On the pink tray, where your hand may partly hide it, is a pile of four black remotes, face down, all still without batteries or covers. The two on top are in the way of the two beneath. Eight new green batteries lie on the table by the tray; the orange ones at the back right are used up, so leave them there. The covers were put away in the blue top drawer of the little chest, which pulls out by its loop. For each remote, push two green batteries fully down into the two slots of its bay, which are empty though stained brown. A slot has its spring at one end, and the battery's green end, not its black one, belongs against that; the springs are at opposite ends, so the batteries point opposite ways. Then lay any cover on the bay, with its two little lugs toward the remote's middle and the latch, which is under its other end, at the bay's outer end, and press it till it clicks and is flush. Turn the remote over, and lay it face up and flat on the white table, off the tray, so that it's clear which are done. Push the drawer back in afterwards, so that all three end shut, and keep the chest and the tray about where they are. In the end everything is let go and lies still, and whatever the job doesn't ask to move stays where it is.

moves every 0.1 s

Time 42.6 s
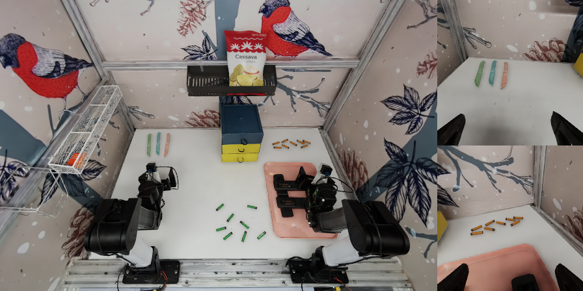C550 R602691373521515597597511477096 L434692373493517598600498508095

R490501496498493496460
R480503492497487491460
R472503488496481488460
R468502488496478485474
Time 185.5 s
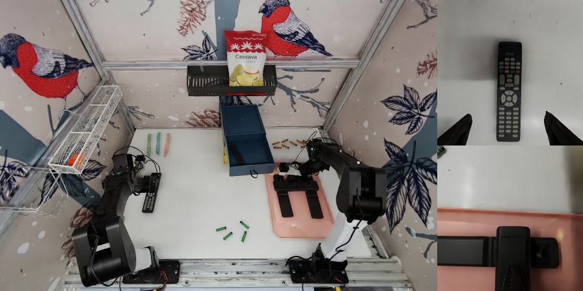C550 R574704364447585497496500600000 L421697355501589546600498501080

R501501500
R500505499
R500508499
R500510499
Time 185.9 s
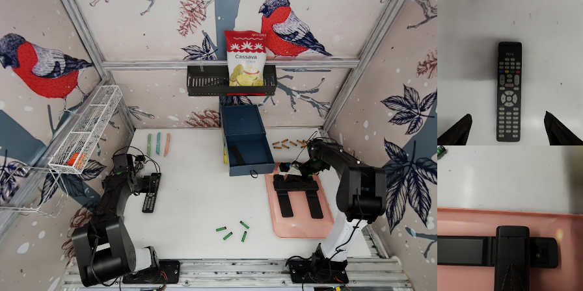C550 R574704364446584497495501600000 L421697355501589546600498501080

R500512499
R500514500
R500514500
R500514501
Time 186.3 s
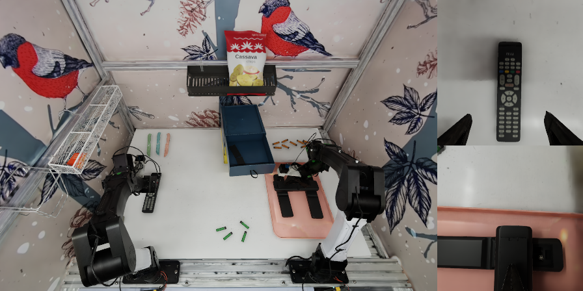C550 R574707364446584496495502600000 L421697355501589546600498501080

R500513501
R501514500
R502514499500500499500
R503514498
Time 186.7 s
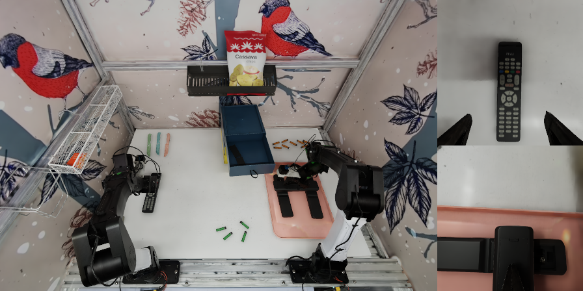C550 R573708364445584497495501600000 L421697355501589546600498501080

R503515498499500497500
R504516497499500497500
R504517497499500496500
R505520496498500496500
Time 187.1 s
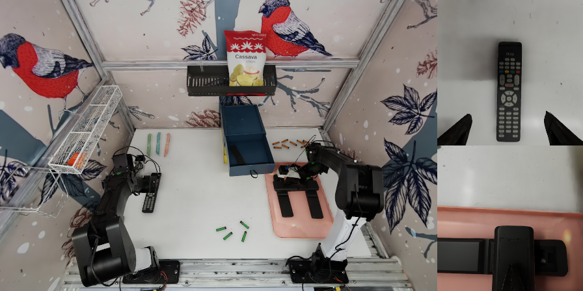C550 R573709364444583497496501600000 L421697355501589546600498501080

R506522495498500495500
R506524495498500494500
R507526494497499493500
R509529494497499492500
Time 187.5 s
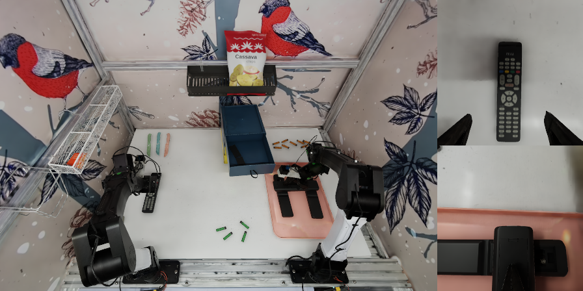C550 R573709364443582497497501600000 L421697355501589546600498501080

R500500500500500500500
hold
hold
R501502500
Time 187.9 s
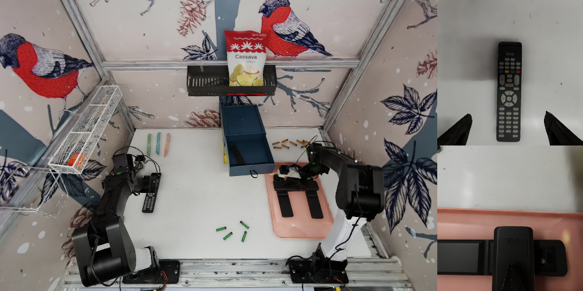C550 R573709364442582497497501600000 L421697355501589546600498501080

R500502500
R504498500500500499540
R508493501500500499540
R511489501500500499526
R513487501
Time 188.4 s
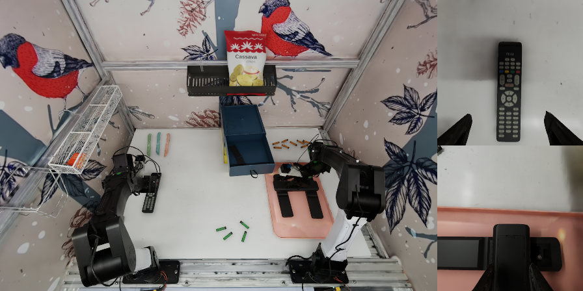C550 R575707365442582498497500600040 L421697355501589546600498501080

R516491499501500492527
R517496498502500485527
R517501497503500481514
R518501499504500480500
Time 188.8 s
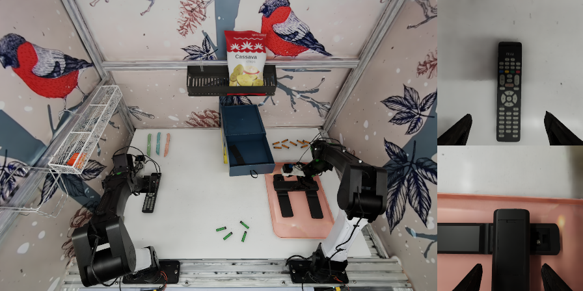C550 R579707365451587498496500600066 L421697355501589546600498501080

R513506500504501484500
R510512501504501488500
R508513501503502491500
R506511503504502493500
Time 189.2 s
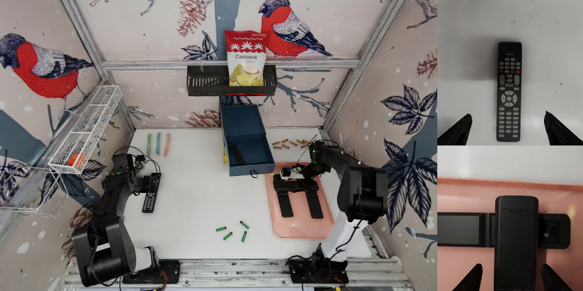C550 R582710364459591499496500600066 L421697355501589546600498501080

R504508504504502495500
R503508504503501496500
R502508503503501497500
R502509503502501497500
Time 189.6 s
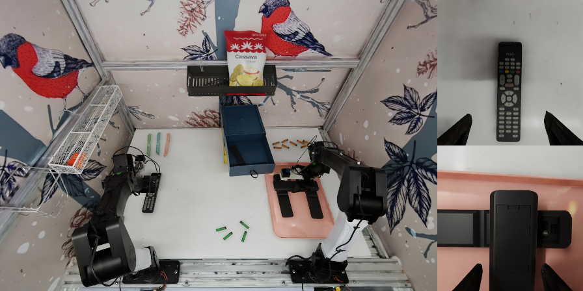C550 R582712365461592501496498600066 L421697355501589546600498501080

R502511501501501497500
R502509501501501497500
R501507500
R501506500
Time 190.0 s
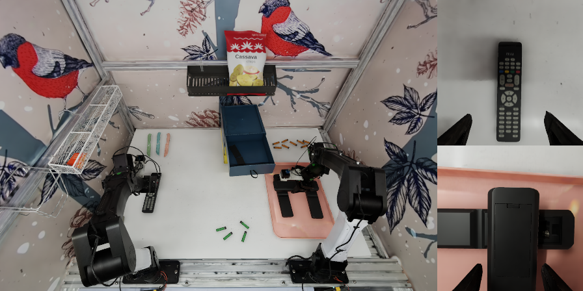C550 R582713365461592501496497600066 L421697355501589546600498501080

R501505500
R501505500
R501505499
R501504499
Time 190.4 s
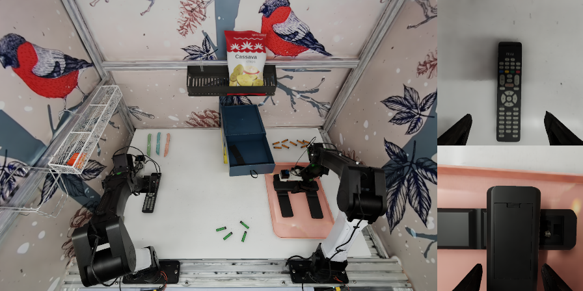C550 R582714365462592501496497600066 L421697355501589546600498501080

R501502500
hold
hold
hold
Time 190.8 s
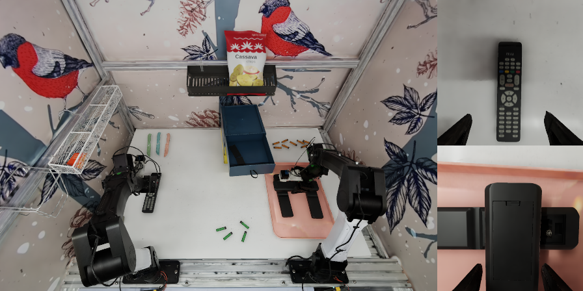C550 R583715365463593502497497600066 L421697355501589546600498501080

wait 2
R497489500
R494478500
R492468500
R491459501
R488466500
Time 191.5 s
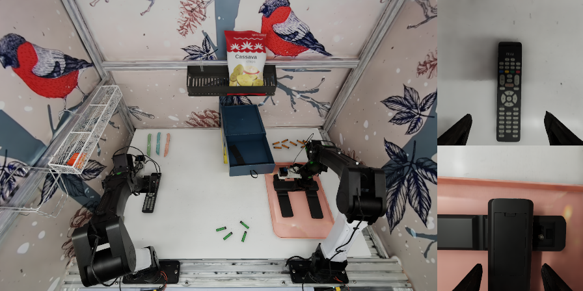C550 R580709366463593501496497600066 L421697355501589546600498501080

R485478498502501501500
R488496497
R493505498
R498509500
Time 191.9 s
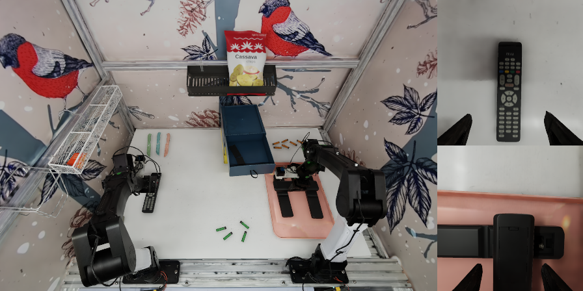C550 R576709364463593501496498600066 L421697355501589546600498501080

R499508503
R499507504
R499507504
R499507504
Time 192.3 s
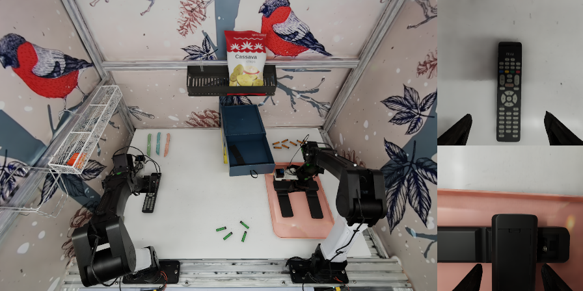C550 R576711364463593502497496600066 L421697355501589546600498501080

R499508504
R499509503
R499508502
R499505502
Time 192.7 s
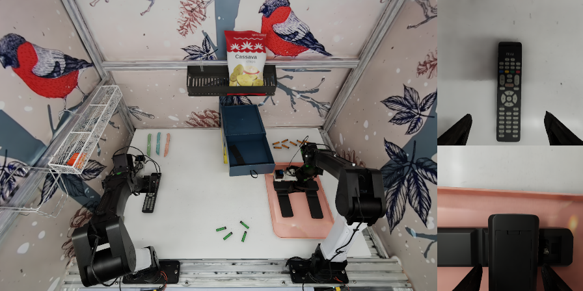C550 R576713365463593503497496600066 L421697355501589546600498501080

R499502502
R499501501
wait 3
R502492500
R504483500
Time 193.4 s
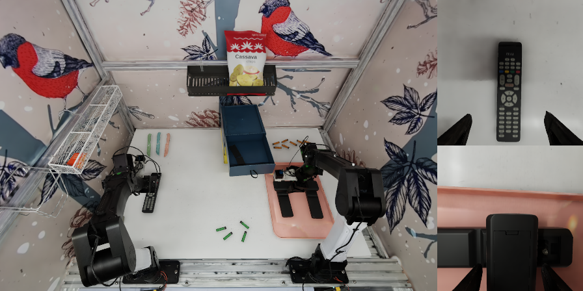C550 R576713365463593503497496600066 L421697355501589546600498501080

R507474500
R508466502
R513473501
R516481499500499501500
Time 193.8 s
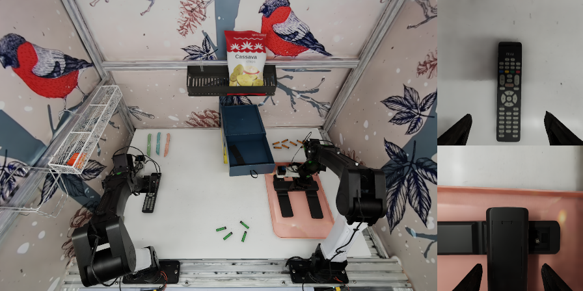C550 R579709366463593502498497600066 L421697355501589546600498501080

R513494497
R508501498
R503506499
R501509499
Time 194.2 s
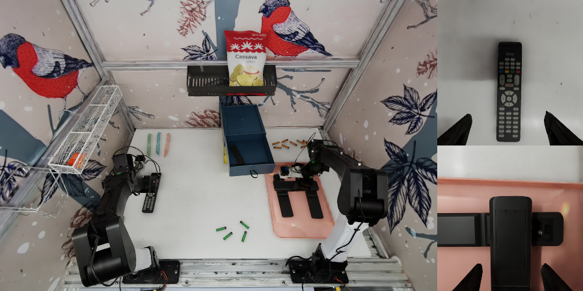C550 R581709365463593501498498600066 L421697355501589546600498501080

R501510500
R502509502
R502508502
R502508502
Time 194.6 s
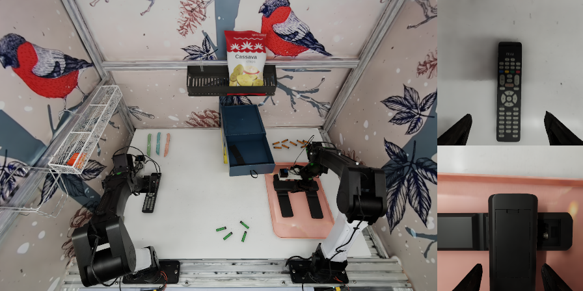C550 R581712365463593501497498600066 L421697355501589546600498501080

R501508502
R501505502
R502502502
R502499501
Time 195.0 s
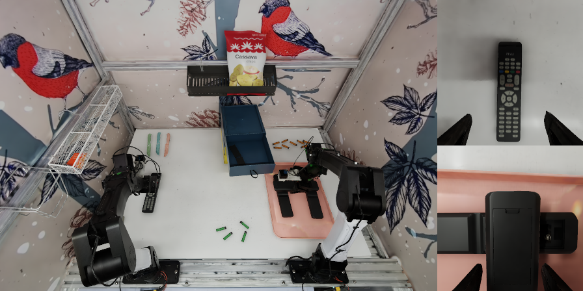C550 R581714365463593501497498600066 L421697355501589546600498501080

hold
hold
hold
hold
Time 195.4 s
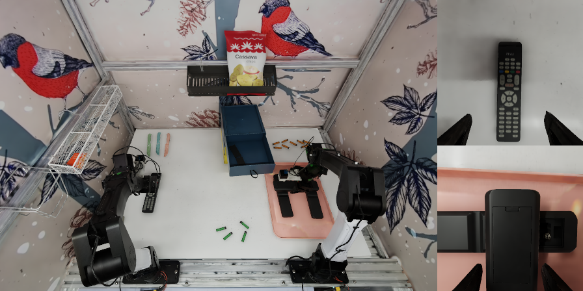C550 R582714365463593502497497600066 L421697355501589546600498501080

hold
hold
hold
hold
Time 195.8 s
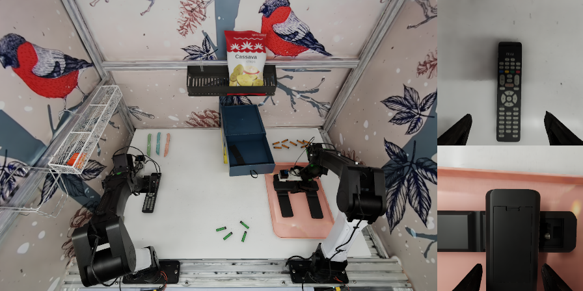C550 R582714365462593502496497600066 L421697355501589546600498501080

R500499500500500501464
R500499500500500500464
R500499500500500500481
R499500500500500500483
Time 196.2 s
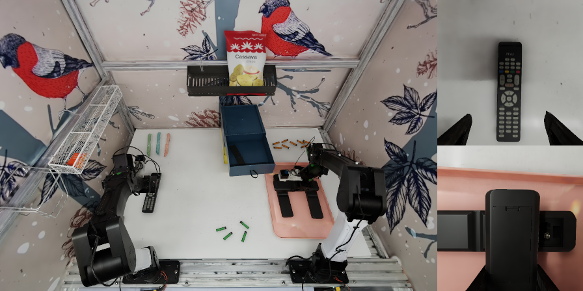C550 R582714365462592502496496600048 L421697355501589546600498501080

R499500500500500500483
R499500500500500500483
R502492500 L506498498501502498510
R504485500500501501490 L512495496502503495510
R507471498499502502490 L521490491504504490506
R509457498500504503490 L529488487504505486500
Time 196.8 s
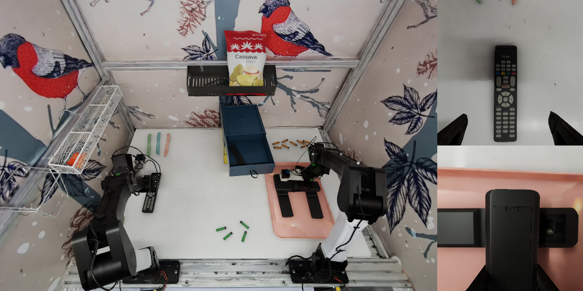C550 R583713364462592500497499600048 L422695355503588548600496500089

R506451490500507507490 L536488482504507482500
R500450479500509511490 L541489480503508480500
R494456467497512516490 L543489479503508478500
R490462460496514518490 L544488479503508478500
